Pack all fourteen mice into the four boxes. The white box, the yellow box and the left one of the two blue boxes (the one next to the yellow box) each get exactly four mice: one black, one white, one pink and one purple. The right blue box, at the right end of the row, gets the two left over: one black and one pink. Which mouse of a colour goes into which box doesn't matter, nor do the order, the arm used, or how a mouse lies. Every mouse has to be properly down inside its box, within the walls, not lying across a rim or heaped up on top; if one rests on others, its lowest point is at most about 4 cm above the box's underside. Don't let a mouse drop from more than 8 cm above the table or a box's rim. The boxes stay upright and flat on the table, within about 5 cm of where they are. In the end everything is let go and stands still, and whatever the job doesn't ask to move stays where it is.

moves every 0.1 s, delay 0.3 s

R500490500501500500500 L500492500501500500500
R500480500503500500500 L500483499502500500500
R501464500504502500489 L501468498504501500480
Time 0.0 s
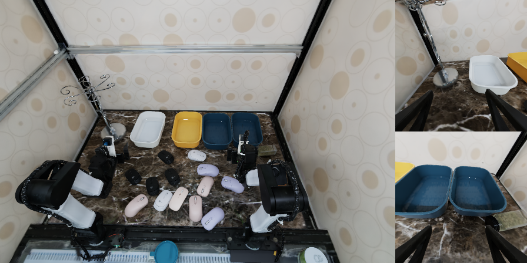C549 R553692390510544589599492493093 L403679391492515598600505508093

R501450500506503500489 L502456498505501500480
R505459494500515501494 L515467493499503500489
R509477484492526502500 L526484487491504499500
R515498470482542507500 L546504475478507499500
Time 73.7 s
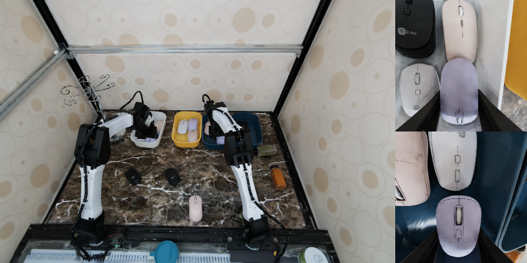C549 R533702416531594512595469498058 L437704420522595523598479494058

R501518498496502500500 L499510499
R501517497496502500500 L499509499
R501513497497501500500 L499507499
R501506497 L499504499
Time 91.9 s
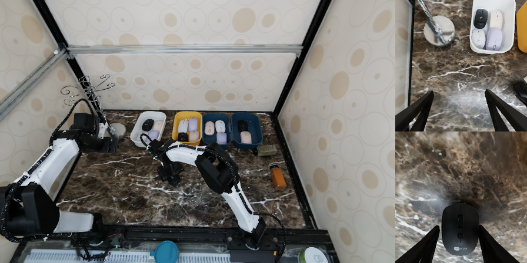C549 R468708362496599511584497554067 L398671379500589546600498504092

R501501500500500500488
hold
R501492500
R502483500
R508459507500502500490
R515436515500505501490
R528425531500509503490
R540425541500513505490
R554438546499515506490
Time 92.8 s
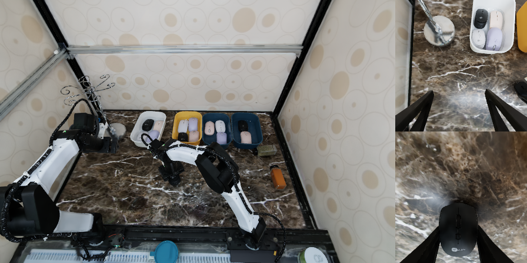C549 R469707363499600509585496553058 L398671379500589546600498504092

R558451548498516505490
R557462547498515506490
R553468548499515507490
R550480549498514507490
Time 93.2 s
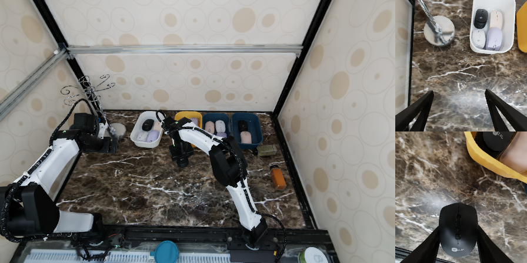C549 R483691380497599510593499536058 L398671379500589546600498504092

R550492549496514506490
R545497545496513505490
R541496539497512505490
R527495525498508505490
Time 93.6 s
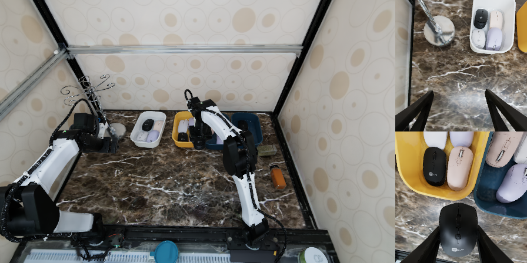C549 R504683399494599513599505514058 L398671379500589546600498504092

R516496514498504504490
R503496501498500503490
R494494496498498503490
R492492494499498503490
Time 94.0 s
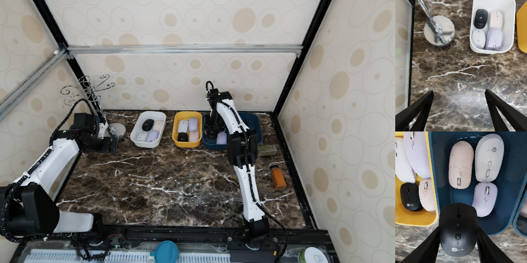C549 R521686414493599513600508497058 L398671379500589546600498504092

R492491495500498502490
R493491497500498502490
R493491497501498502490
R493491498501498502490
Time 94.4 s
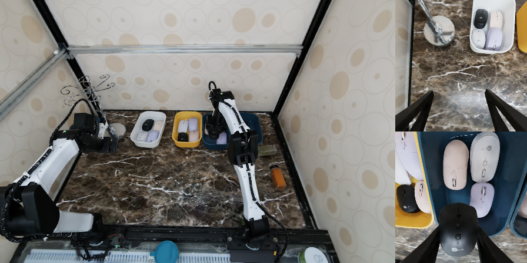C549 R522686415492599511600509496058 L398671379500589546600498504092

R494494498
R495495498
R497494499
R499495500
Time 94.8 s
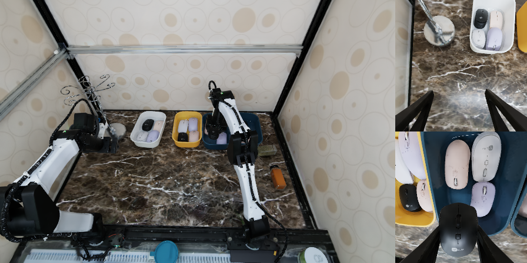C549 R521686414491599510599510496058 L398671379500589546600498504092

R501495501
R501495501
R501495501
R501495501
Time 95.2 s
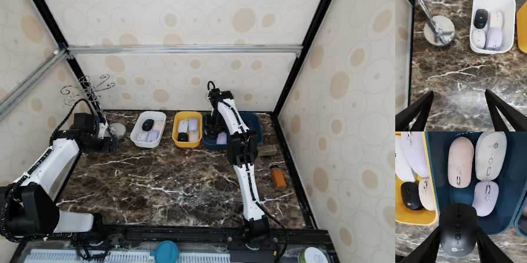C549 R520686414490599510599510497058 L398671379500589546600498504092

R501495501
R501496501
R501496501
R501496501
R501498500
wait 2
R501502500
R501502500
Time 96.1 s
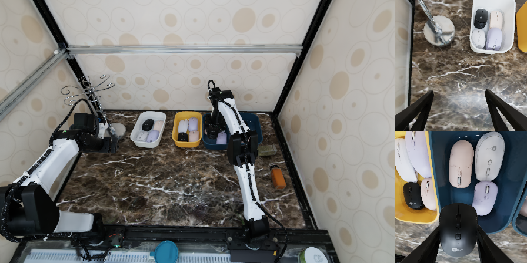C549 R520684414490599511599511498058 L398671379500589546600498504092

R501502500
R501502500
hold
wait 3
R500506502
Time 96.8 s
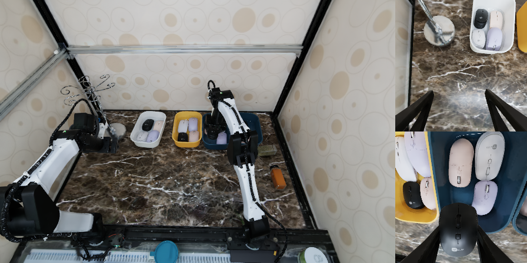C549 R520684413490599510599511498058 L398671379500589546600498504092

R500511503
R499523506
R499531508
R498535511
R498535514504499501490
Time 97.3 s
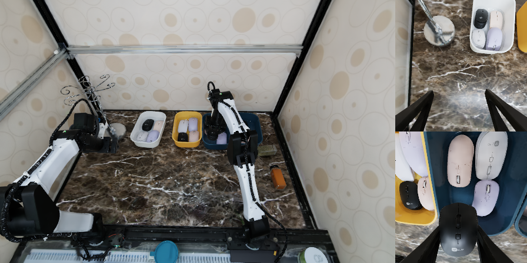C549 R520687413490599509599510497058 L398671379500589546600498504092

R498529513504499501490
R498525512504499501490
R498519509503499501490
R498517507
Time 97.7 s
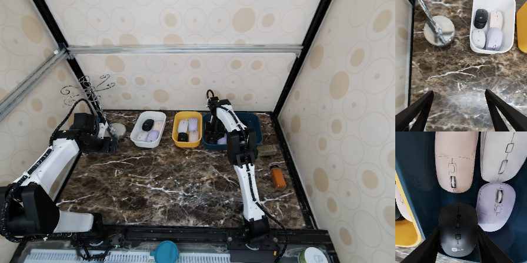C549 R520699414491599507600510498058 L398671379500589546600498504092

R498511505
R499509503
R499508501500500500514
R500508500499500500509
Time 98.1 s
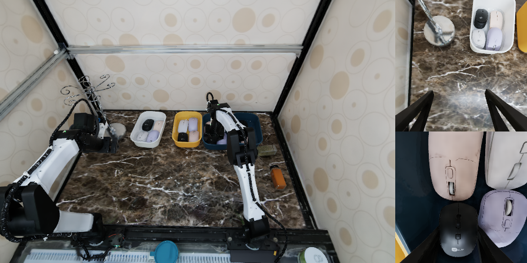C549 R519704415490599510599510499058 L398671379500589546600498504092

R500506500499500500506
R500506500
R500506500
R500505500
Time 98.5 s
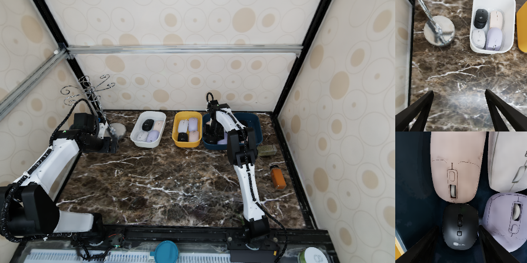C549 R519705416489599511599511499068 L398671379500589546600498504092

R500505500
R500495499500500500500
R500485499
R502458495503501500500
R505432491506501499500
R521421475509503498500
R536411464513504497500
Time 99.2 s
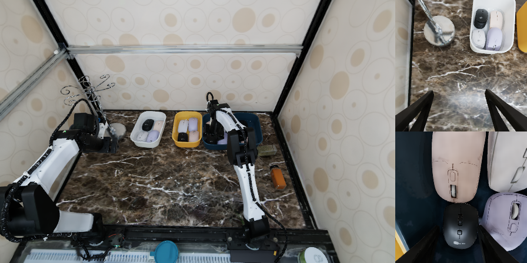C549 R519703416489599511599511499067 L398671379500589546600498504092

R553433452514505495526
R564460454516505494526
R554488466513504494514
R538500482511502495500
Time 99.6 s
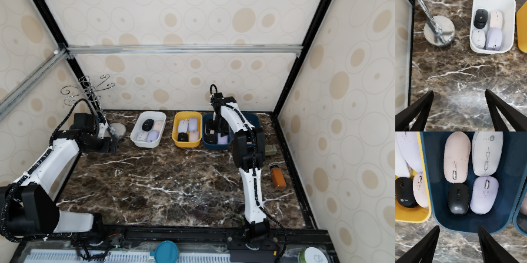C549 R525684407491598517600510498072 L398671379500589546600498504092

R518498501510500497500
R506495507508499498500
R502491507507499499500
R501491505505499499500
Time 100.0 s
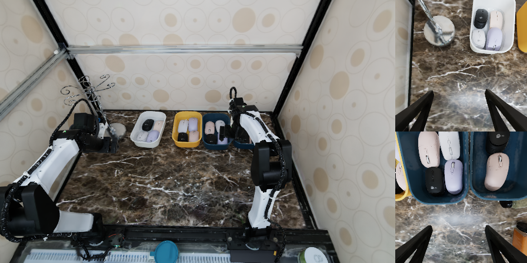C549 R541679393497597525600505493092 L398671379500589546600498504092

R501492502504500499500
R501492501503500499500
R501493501503500500500
R501495500
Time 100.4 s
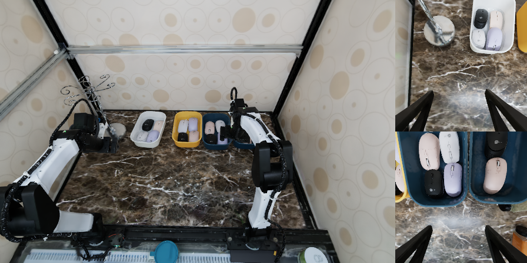C549 R542679394498596528600504494092 L398671379500589546600498505092

R500498500
hold
R500502499
R500502499
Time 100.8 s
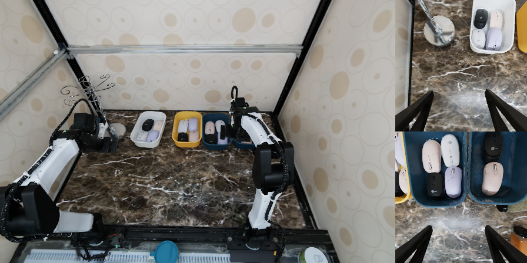C549 R542677394498595531600504494092 L398671379500589546600498505092

hold
hold
hold
hold
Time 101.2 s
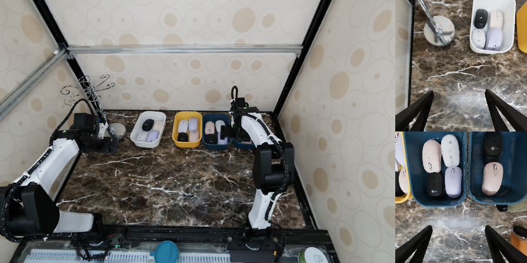C549 R542677394498595531600504494092 L398671379500589546600498505092

hold
hold
hold
hold
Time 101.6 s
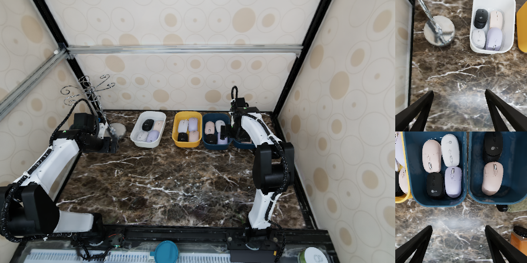C549 R542677394498595531600504494092 L398671379500589546600498505092

hold
hold
hold
hold
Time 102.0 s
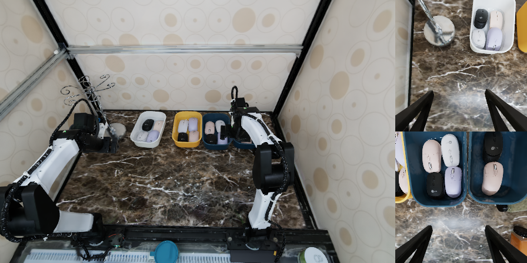C549 R542677394498595531600504494092 L398671379500589546600498505092

done
